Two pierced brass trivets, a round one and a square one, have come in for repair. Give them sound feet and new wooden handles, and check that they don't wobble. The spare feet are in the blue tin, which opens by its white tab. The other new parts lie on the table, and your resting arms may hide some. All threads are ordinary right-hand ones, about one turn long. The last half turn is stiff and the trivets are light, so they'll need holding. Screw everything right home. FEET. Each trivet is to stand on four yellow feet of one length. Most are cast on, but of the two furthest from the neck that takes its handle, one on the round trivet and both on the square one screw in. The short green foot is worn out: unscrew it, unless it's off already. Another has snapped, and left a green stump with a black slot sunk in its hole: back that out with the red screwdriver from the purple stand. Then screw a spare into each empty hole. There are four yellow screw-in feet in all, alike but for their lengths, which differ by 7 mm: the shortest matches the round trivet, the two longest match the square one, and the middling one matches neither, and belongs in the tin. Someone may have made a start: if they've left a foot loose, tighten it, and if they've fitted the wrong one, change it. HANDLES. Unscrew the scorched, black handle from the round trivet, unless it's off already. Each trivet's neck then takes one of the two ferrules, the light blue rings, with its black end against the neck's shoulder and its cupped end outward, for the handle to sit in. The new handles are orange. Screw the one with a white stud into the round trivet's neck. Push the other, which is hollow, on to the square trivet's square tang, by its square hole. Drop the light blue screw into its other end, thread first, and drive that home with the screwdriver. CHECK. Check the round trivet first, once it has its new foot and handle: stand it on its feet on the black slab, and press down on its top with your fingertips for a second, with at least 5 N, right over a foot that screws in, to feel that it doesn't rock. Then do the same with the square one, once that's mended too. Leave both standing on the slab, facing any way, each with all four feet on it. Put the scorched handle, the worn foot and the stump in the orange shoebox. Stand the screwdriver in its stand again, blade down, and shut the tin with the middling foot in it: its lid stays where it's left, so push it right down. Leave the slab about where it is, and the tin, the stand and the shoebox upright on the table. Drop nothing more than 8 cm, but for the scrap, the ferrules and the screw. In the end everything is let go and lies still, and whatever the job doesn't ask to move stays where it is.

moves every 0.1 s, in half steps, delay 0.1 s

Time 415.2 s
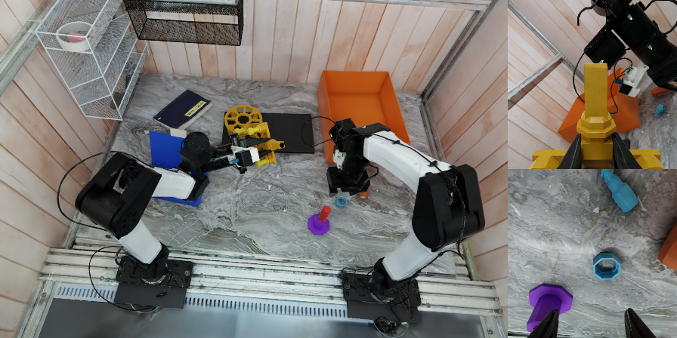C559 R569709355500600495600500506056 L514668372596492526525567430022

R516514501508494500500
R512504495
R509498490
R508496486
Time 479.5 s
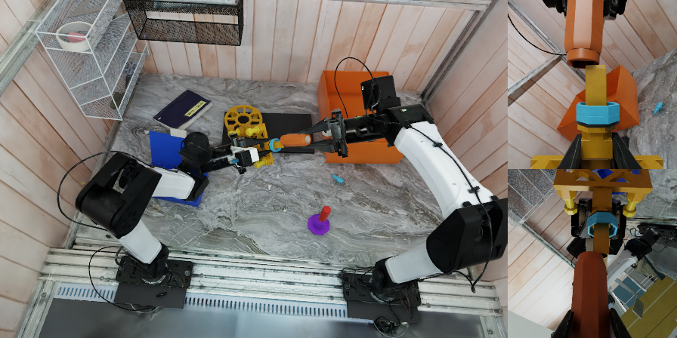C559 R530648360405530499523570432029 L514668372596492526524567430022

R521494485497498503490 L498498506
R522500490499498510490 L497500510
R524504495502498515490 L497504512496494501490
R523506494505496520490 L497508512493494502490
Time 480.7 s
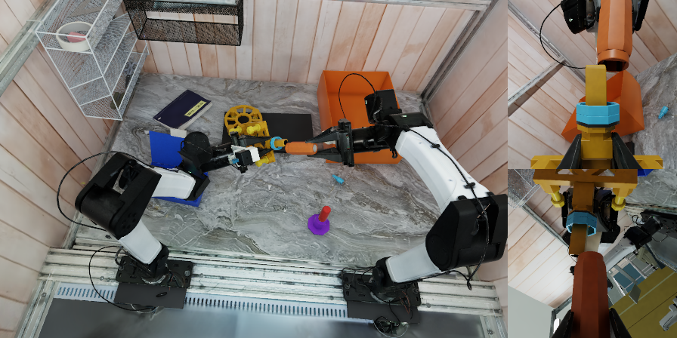C559 R534651357402518493518574435029 L515667372596491526526568431022

R512478501507500510490 L501510498
R512478501507502510490 L499508498
R510482501506502508490 L501508498
R507486498505500506490 L501506498
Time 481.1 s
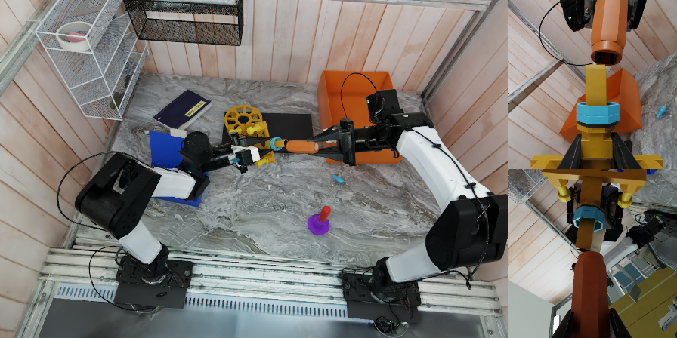C559 R535650358401515494515576437029 L515667372596491526525567431022

R504488495 L501506498
R502492494 L501506498
R501494496 L499506498
R501494496 L500506500
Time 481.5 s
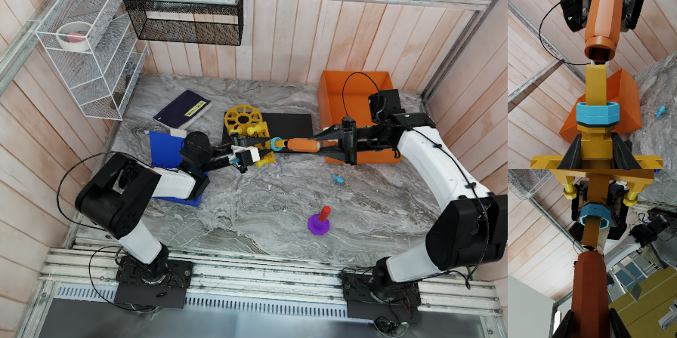C559 R536649358401513494514577437029 L515667372596491526525567430022

R501496498 L500506500
R501496498 L500506500
L499506502
L499506502
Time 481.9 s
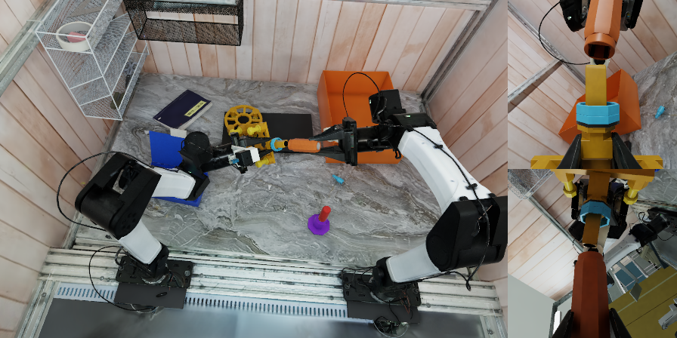C559 R536649357401513494514577437029 L515667372596491525525568430022

L499506502
L499504502
L498504499
hold
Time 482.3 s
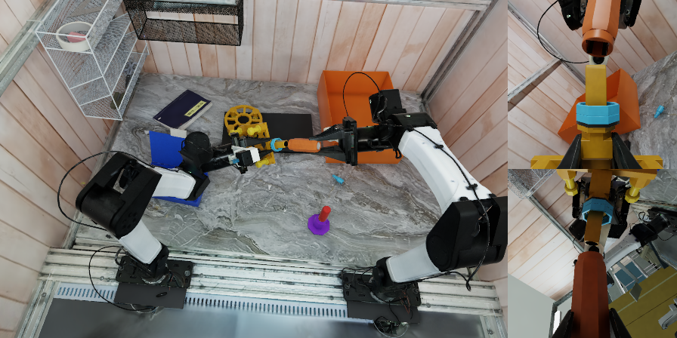C559 R536648357401513494514577438029 L515667372596491525524567430022

hold
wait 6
R497504503499504498490
R495508503500508494490
R493512504500512492490
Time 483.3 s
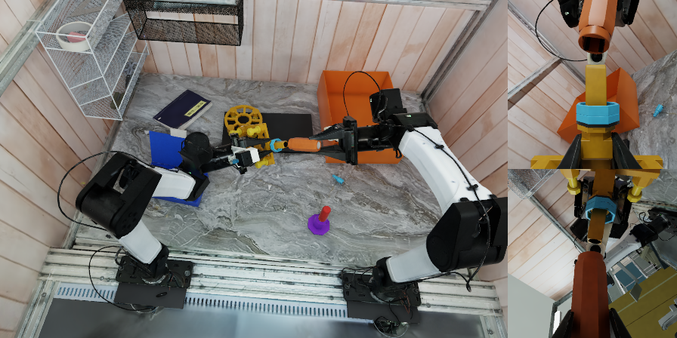C559 R536647357401513496513578439029 L515668372596492526524567430022

R490522505497514489490
R488526511495514488490
R486528513495514488490
R485528514496512493490
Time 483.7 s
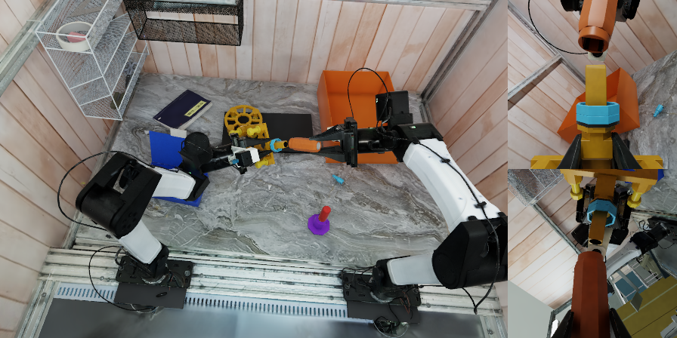C559 R535648357402518502513578439029 L515668372596492526524567430022

R486526513495508494490
R487524515497504497490
R488524513
R489524509
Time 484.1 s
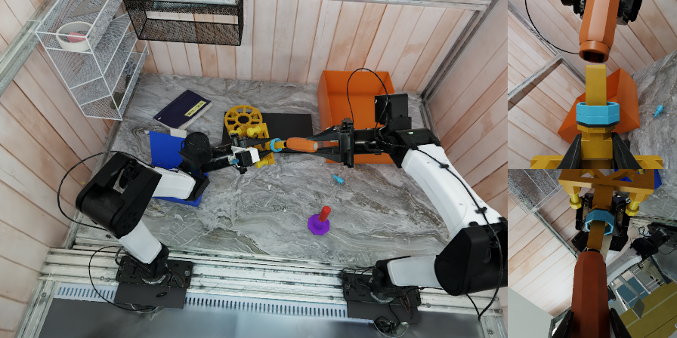C559 R534649358402519505512578439029 L515668372596492526524567430022

R490526507
R492526506495502496490
R492524506495502496490
R491520508494500498490
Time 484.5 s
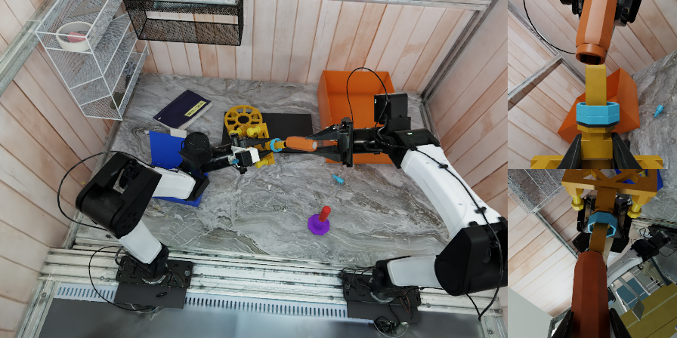C559 R534649358402520505512578439029 L515668372596492526524567430022

R488514511
R489508516
R489504517
R491502516
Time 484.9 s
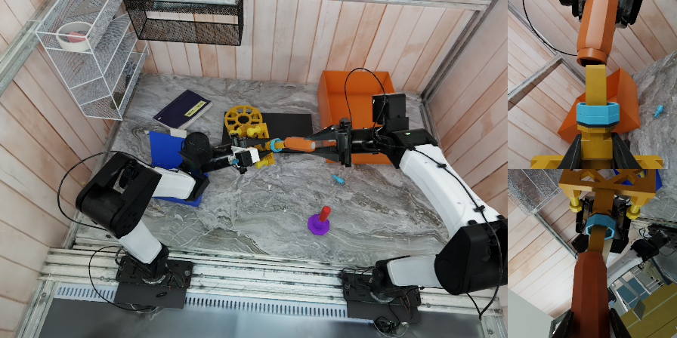C559 R533650359402520505513577437029 L514668372596492526524567430022

R492500514
R491502508
R489504503
R486504498
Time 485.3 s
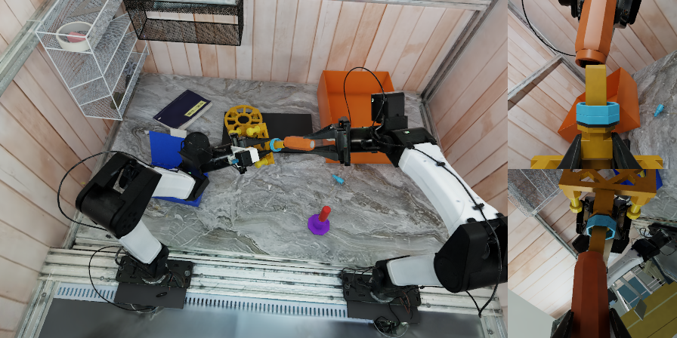C559 R533650359402520505512576437029 L514668372596492526525567430022

R485506495
R488506497
R493506502
R496506507
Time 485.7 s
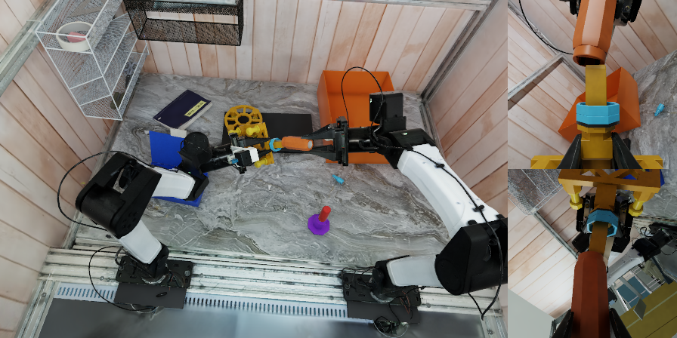C559 R531649359402519504513577437029 L514668372596492526525567430022

R497506510
R497508510
R495510509
R495514509
R495516509
R493516508496504493490
R491516508493504488490
R490516507491506483490
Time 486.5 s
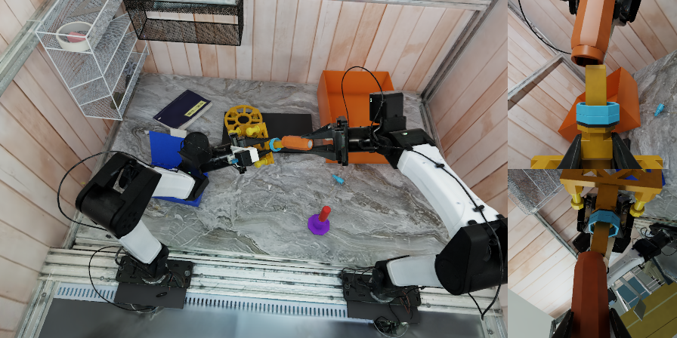C559 R531649359402520505513577437029 L514668372596492526525567430022

R490516507490508478490
R491518510488508478490
R491520510488508478490
R493520508488508478490
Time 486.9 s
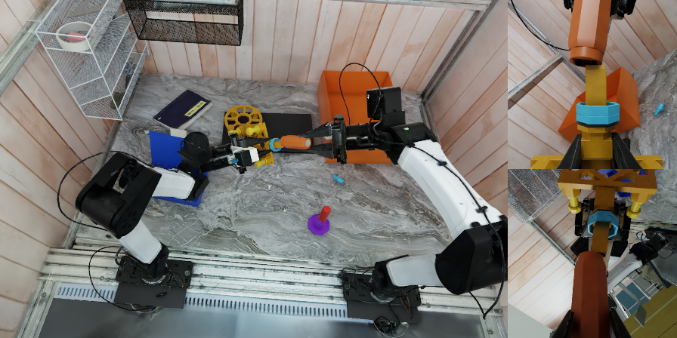C559 R530648359404528507517574435029 L514668372596492526525567430022

R493522508488508476490
R495524509489506480490
R498526508490504485490
R498526508493502490490
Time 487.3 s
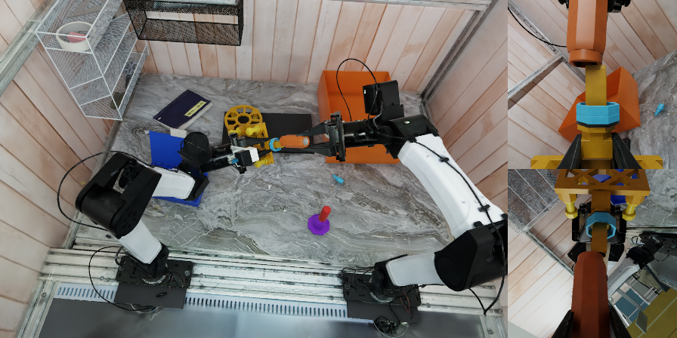C559 R529647359407535508521571432029 L514668372596492526525567430022

R498526508494502492490
R498524508494502492490
R498524508494502492490
R498522508493502494490
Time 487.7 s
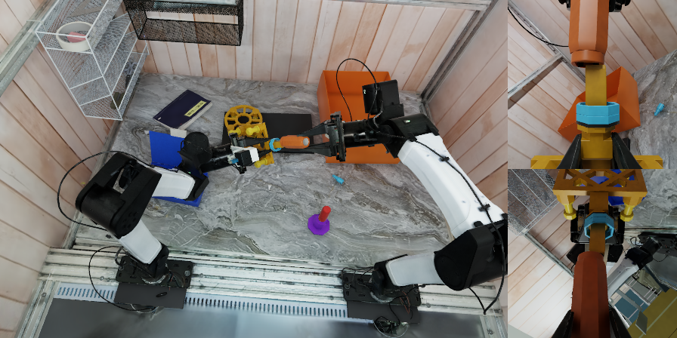C559 R529648359407536508521570432029 L514668372596492527525567430022

R496520505495500494490 L502496501
R499518504495500496490 L502492499
R498514499 L501488498
R499510498 L501486496
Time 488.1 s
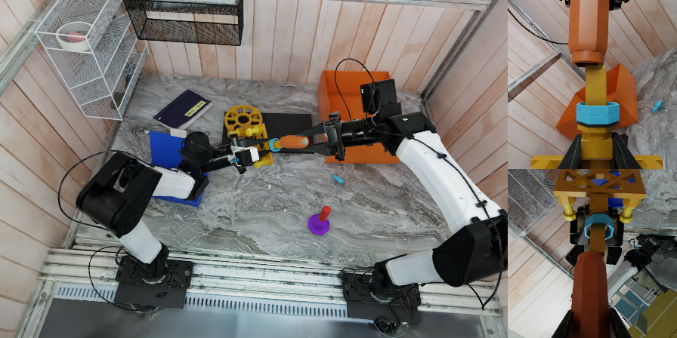C559 R529649360408537508522569431029 L514670373596494527525565429022

R499510498 L501484496505500497490
R499510498 L501484496505500497490
R499510498 L501484496505500497490
R499508498 L501484496505500497490
R499508498 L501484496505500497490
R499508498 L501486496505500497490
R499508498 L501486496505502497490
R499508498 L501486496
R499508498 L501486496
R499508498 L501486496
R499508498 L501486498
R499508498 L501486498
R499508498 L501488498
R499508498 L501488498
R499510498 L501488498
R499510498 L501488498
R499510498 L501490498
R499510498 L502490499
R499510498 L502490499
R499510498 L502490499
R499512498 L502490499
R501510498 L502490499
R499510498 L502490499
R499510498 L502490499
R499512498 L502490499
R499510498 L502492499
R506504493 L502490499
R512498489 L502490499
R517492484 L502492499
R522488481 L502494501
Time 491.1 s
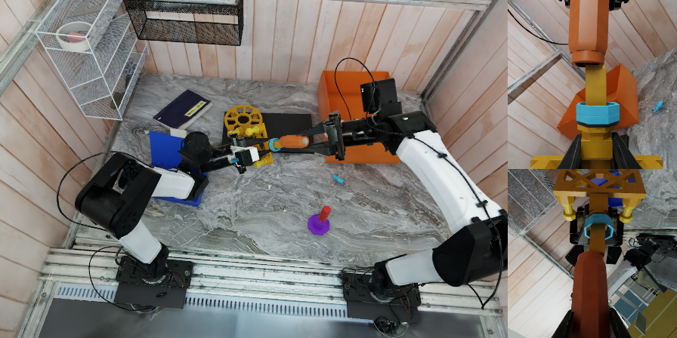C559 R529648359408537507523570432029 L514669372596493527525566429022

R523492484497500503490
R526496489502500509490 L498500506
R526498491506498514490 L498504508
R528500491508498517490 L492520512493494504490
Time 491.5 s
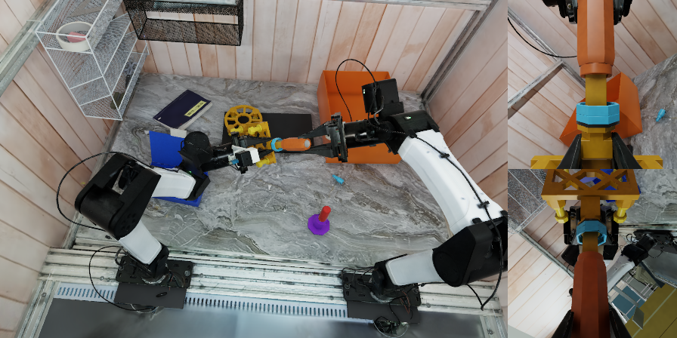C559 R530648357406534504523570432029 L516665370597489522523569432022

R528500496509500517490 L491524516491492503490
R528498496509500519490 L489522516491492503490
R529496494511500520490 L489520516489492503490
R531492494513498520490 L489516516489492501490
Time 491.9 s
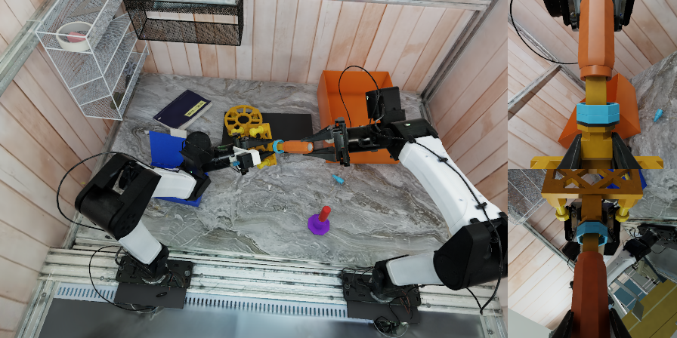C559 R532650357404527502519572434029 L516666369597491521521570432022

R526488495512500516490 L489514517490490499490
R524486495509502511490 L489514517490490499490
R522484496508504507490 L489514517490490499490
R522484496509504505490 L489512517490490499490
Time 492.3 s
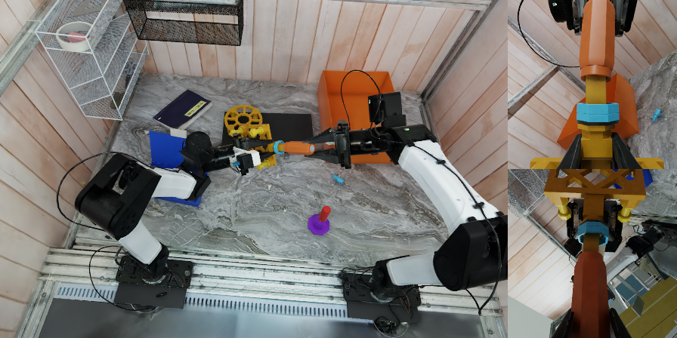C559 R533651357403523501516574435029 L516666369597491521521570432022

R520484495509504505490 L489512517490490499490
R522484496509504505490 L491512518490490499490
R522484496509504505490 L491514518489490501490
R522484496507504504490 L491514518489490501490
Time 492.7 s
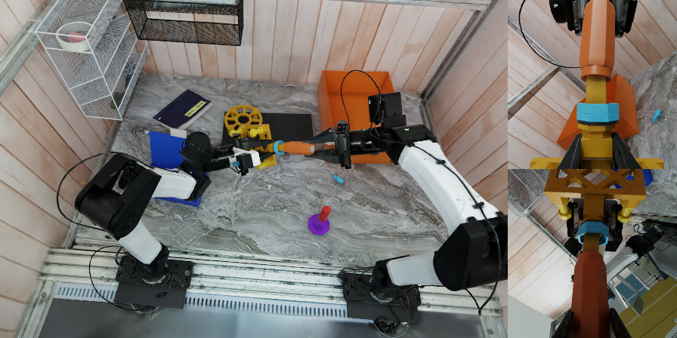C559 R533651357403522501516574435029 L516666369597491521521570432022

R522484496509504505490 L491514518489490501490
R522484496509504505490 L491514518489490501490
R522486496507504504490 L491514518491490502490
R522486496507504504490 L491514518491490502490
R522484496507504504490 L491514518491490502490
R528484491510506507490 L491514518491490502490
R535484487512506510490 L491514518491490502490
R540484485513508512490 L491514518491490502490
R543482481515508513490 L490514520489490501490
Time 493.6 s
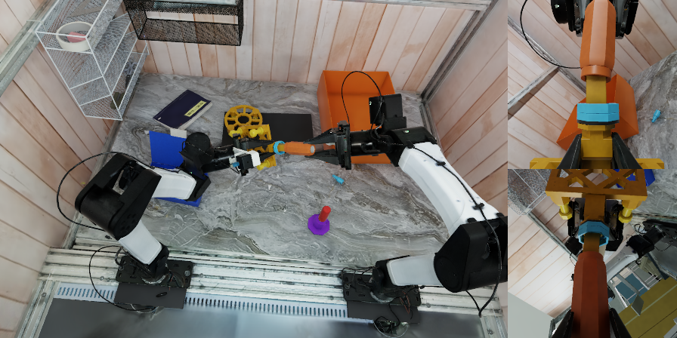C559 R533651356402520501514575436029 L517666368598491520521570432022

R537482488514508510490 L487514523489488501490
R529484494512508508490 L484514527489488501490
R523486499510508507490 L483516530489486501490
R521488500509508505490 L483516530489486501490
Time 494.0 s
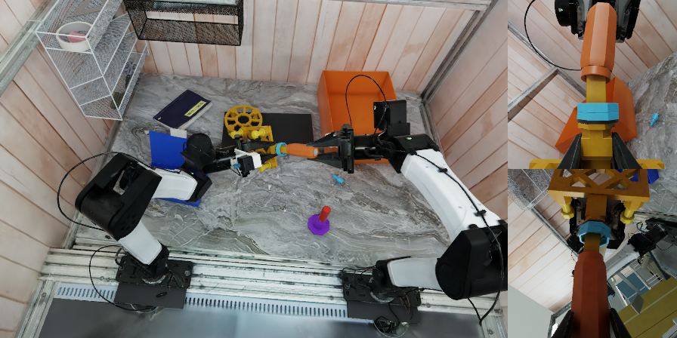C559 R534651355401517502512577438029 L517666367598490519520570432022

R523488500507508504490 L483516530489486501490
R523488500507506504490 L483516530489486501490
R523488499507506504490 L483516530489486501490
R523488499508506502490 L483516530489486501490
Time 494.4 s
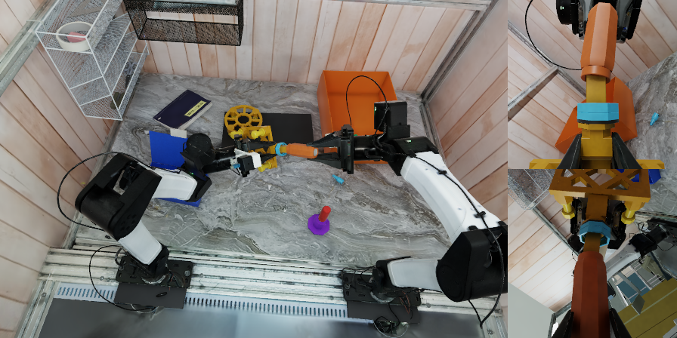C559 R534651355401516503511577438029 L517666368598490519520570432022

R520482502508506502490 L483516528489486501490
R519478506506506502490 L483516530489486501490
R518474509506506502490 L483516530489486501490
R517468513508506502490 L483516530489486501490
R517472511508506502490 L483518528491486503490
R519472508510508503490 L486518527491488503490
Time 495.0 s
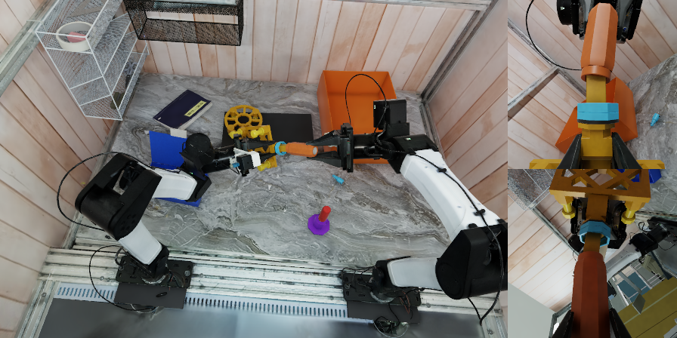C559 R534651356401517502512577437029 L517665368598489519521569431022

R518474501509508505490 L486520525491488503490
R516474496509506505490 L486520525493488504490
R513476491510506503490 L488520526493488504490
R510476486510506503490 L488520526493488504490
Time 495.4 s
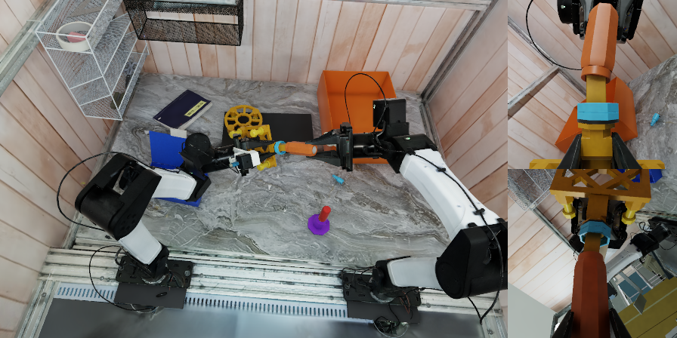C559 R534651356401516502511577437029 L516665368598489519521569431022

R512476489510506503490 L489520524493488504490
R514476494509506505490 L491520524493488504490
R515476498507504504490 L491522524493486504490
R517474499507504504490 L491522524492488506490
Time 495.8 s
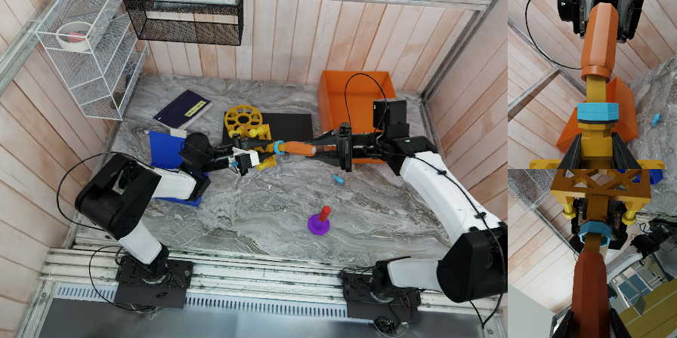C559 R533650356401517504511577437029 L516665368598489519521569431022

R517478499507504504490 L493522523493488504490
R517480499507504504490 L493520523493488504490
R515484498507504504490 L493520523493488504490
R515486498507504504490 L493522523493488504490
R513486500505506497490 L493520523493488504490
R511484499502508492490 L493520523493488504490
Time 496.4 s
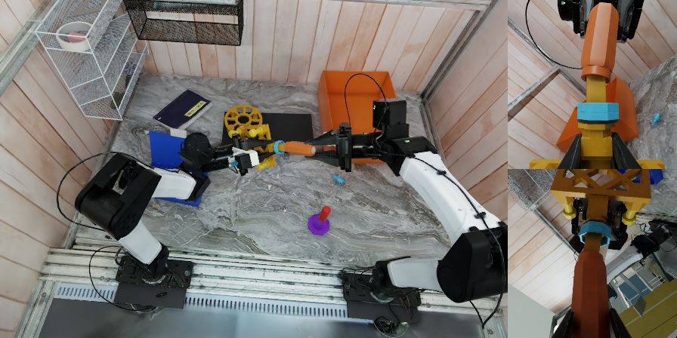C559 R533651356401517504511577437029 L516665368598489519521569431022

R511482499501508488490 L493520523493488504490
R509482498500508485490 L494520521493488504490
R511486497496510484490 L496520520493490504490
R512488495494510484490 L497522516492492506490
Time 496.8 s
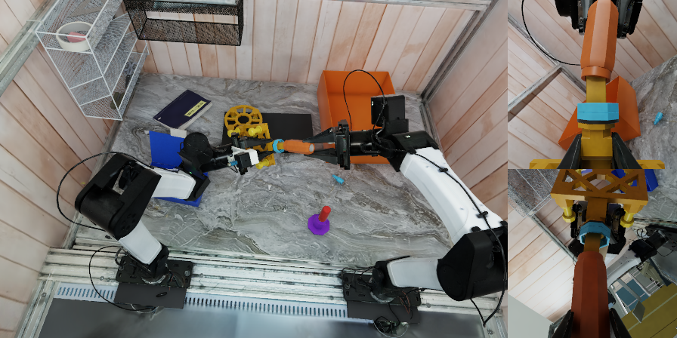C559 R532649357403524506515576437029 L515665370597488521523569432022

R512488493492510483490 L498524514492492506490
R512490493491510483490 L499524512492494506490
R515492490491508489490 L499524510492496506490
R516494488492506493490 L500524506494496507490
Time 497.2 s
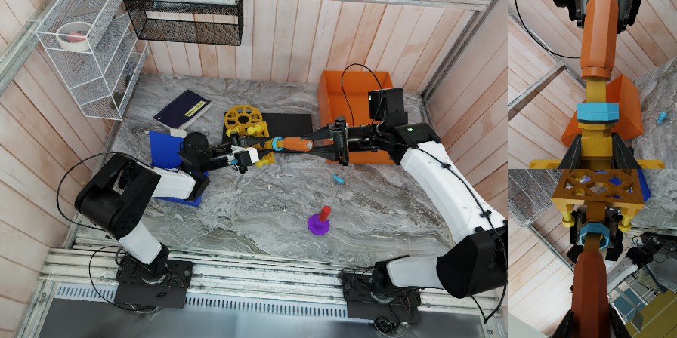C559 R531648358406532509519575437029 L515665371596488524525568431022

R519496487490504497490 L501524504494498507490
R517496484490504499490 L501524504494498507490
R517496484492504500490 L501524504494498507490
R517496484492504500490 L500524506494498507490
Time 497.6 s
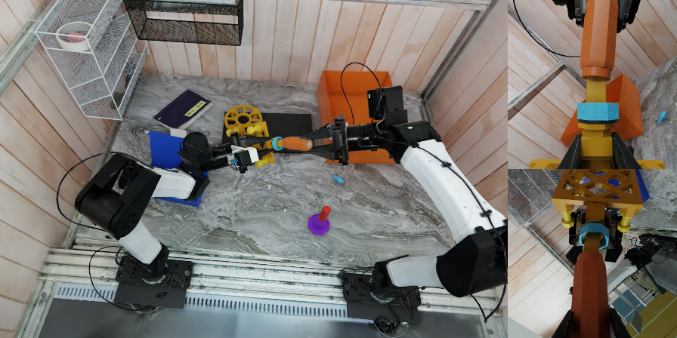C559 R531648358406532509520575437029 L515665371596488524525568431022

R517496484492504500490 L500524506494498507490
R517496484492504500490 L501524504494498507490
R517496484492504500490 L503524505494498507490
R517496484492504500490 L503524505494498507490
R517496484492504500490 L501524504494498507490
R517496484492504500490 L501524504494498507490
R517496484492504500490 L503524505494498507490
R525490480492504500490 L501524504494498507490
R530482476492504500490 L500524506494498507490
R536476471490504499490 L501524504494498507490
R541472468490504499490 L500524506494496507490
R544478471492504506490 L500528508493496508490
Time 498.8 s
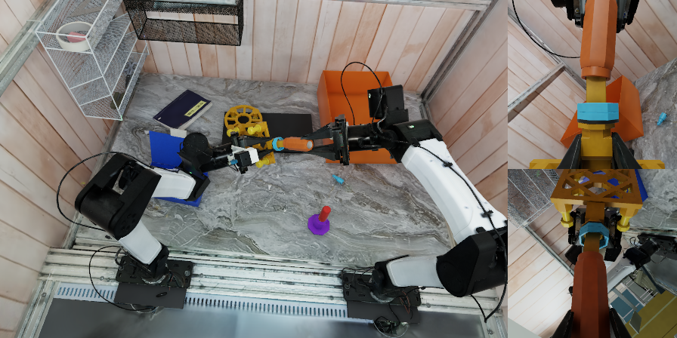C559 R532648357406534508521575437029 L516664370597487522525569432022

R545482474497504512490 L496530513491494508490
R544486478499502516490 L493530517491494510490
R535490475503498520490 L504528501495500509490
R519470477515492527490 L530530463499520512490
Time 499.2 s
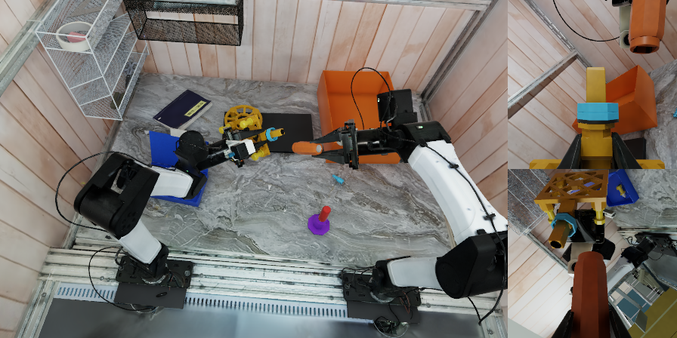C559 R538652356406534509518569430029 L510664378592487537536566434022

R516458480522490531490 L534528454499526512490
R517450484528490533490 L526524462501522511490
R517446486532488534490 L515516471502516507490
R512444487531490530490 L510510480503512505490
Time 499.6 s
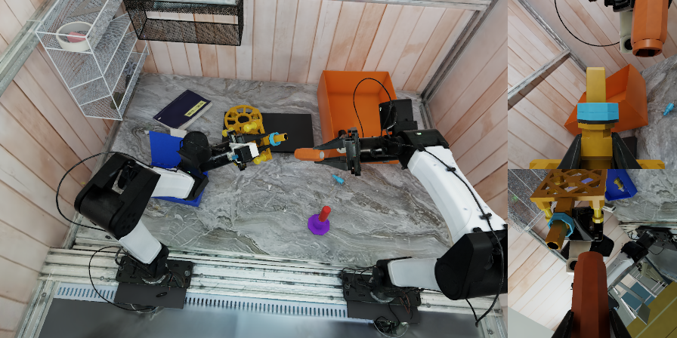C559 R539654354404527507514570430029 L513667374595491531529566430022

R508444486528492525490 L504504487501508502490
R506442487525492520490 L502504492
R508442488524494517490
R507444490522494517490
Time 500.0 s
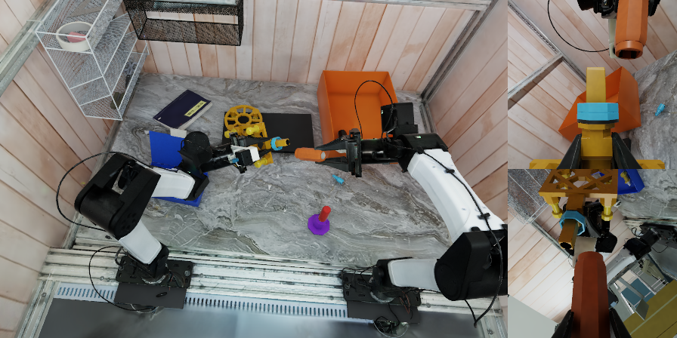C559 R539654354403523506513573433029 L514668372596492527525567430022

R507446490520496516490
R505450489519496514490
R503462490514496510490
R501480496504496507490
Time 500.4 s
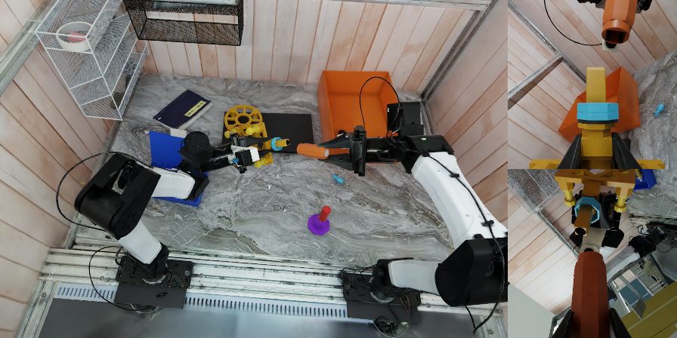C559 R540648353402517507509579439029 L514668372596492526525567430022

R499492502
R499496504
R501500504
R501502504
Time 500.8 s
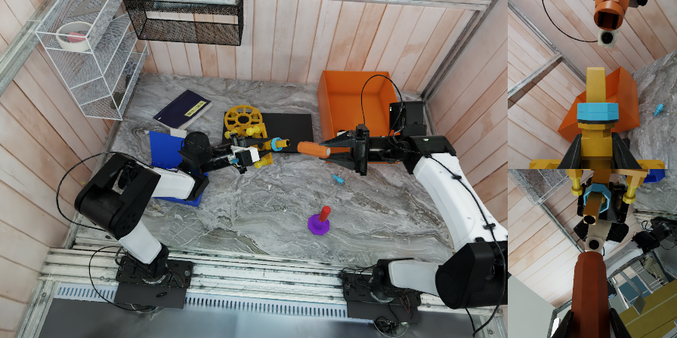C559 R540646352401514506508580441029 L514668372596492526525567430022

R501506504
R499508502
R500506500
R500504500
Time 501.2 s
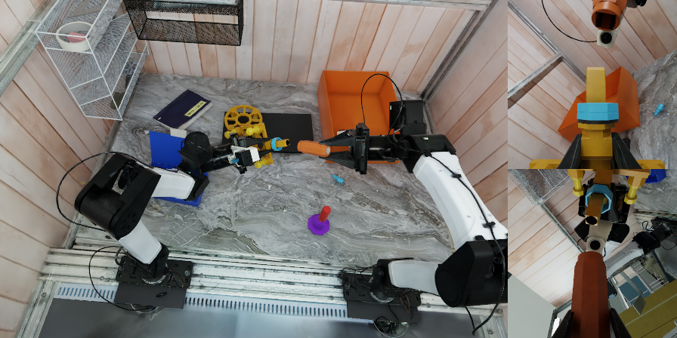C559 R540646353401514506508580440029 L514668372596492527525567430022

R500504500
R500504500
R500504500
R498508506498498499490
R495512511496496501490
R493514517498494501490
R492508514499492502490
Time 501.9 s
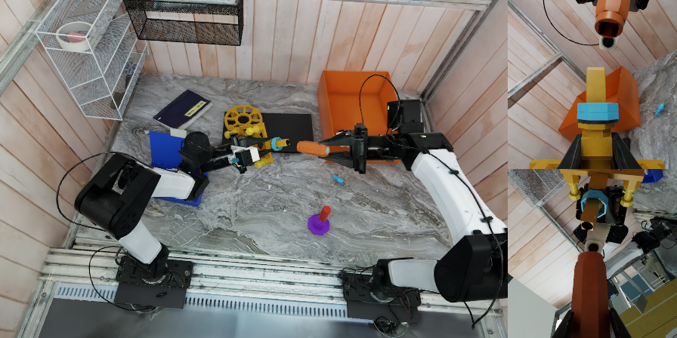C559 R540649355401515505508577437029 L514668372596492527525567430022

R490504512501490504490
R491502510503490505490
R490504507500488506490
R488504507500488506490
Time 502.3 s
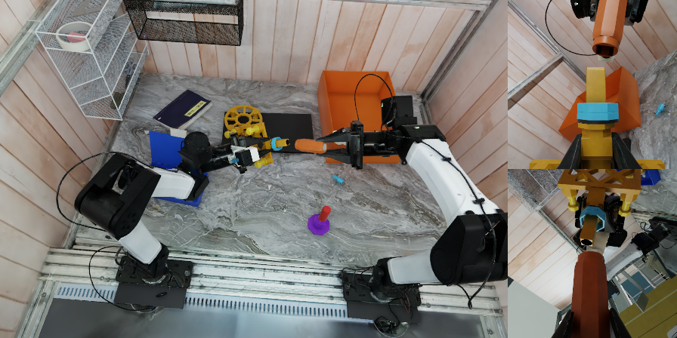C559 R540651359401515502510576435029 L514668372596492527525567430022

R486502506500488506490
R484504504500486506490
R484502504500486508490
R486504506500486508490
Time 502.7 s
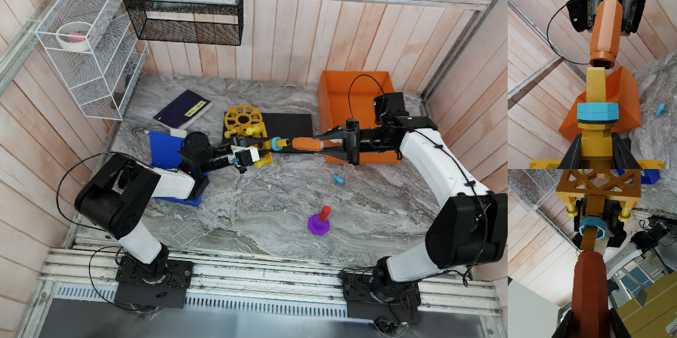C559 R538653362401513498511575435029 L514668372596492527525567430022

R486504498500490506490
R485500494500492506490
R486496490503494505490
R484498491503496505490
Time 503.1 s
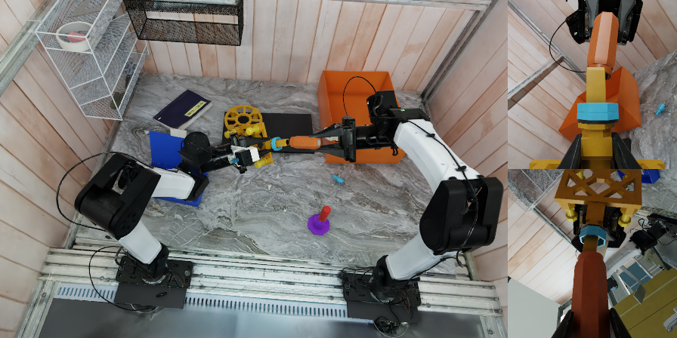C559 R538654364401513496512575434029 L514668372596492527526567430022

R484498489501496504490
R486498485501494504490
R487496486501494502490 L501496498
R486496483503494503490 L503496497
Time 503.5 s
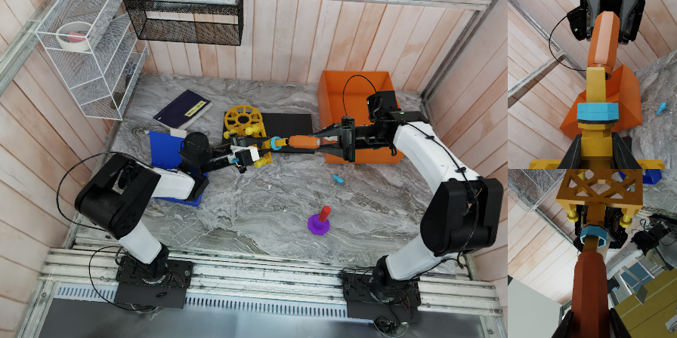C559 R537655364401512496511574434029 L514668373595492529526567430022

R485490487503494503490 L503496497
R484486491503494503490 L503496497
R483482495503494503490 L503498497
R482478497503494503490 L503498497
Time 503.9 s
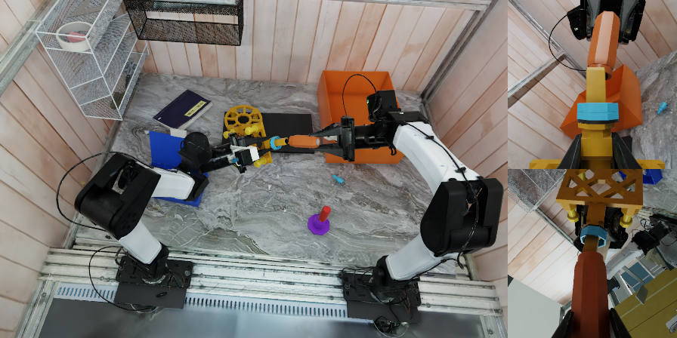C559 R537655365401512496511573433029 L514668373595492529527566430022

R482478497505494504490 L504498495
R483480495505494504490 L504498495
R482482491507494504490 L504500495
R480482484510494503490 L506500495
